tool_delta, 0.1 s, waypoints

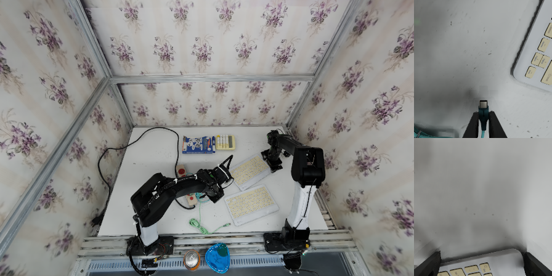R 387 878 545, 6 100 0, 29 -1 -96, 90. L 50 854 349, 17 97 15, 63 1 -78, 9. Camera 892, 1 76 65, 100 -1 0

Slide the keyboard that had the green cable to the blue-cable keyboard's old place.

R437502496500492507500 L500500500499500501491
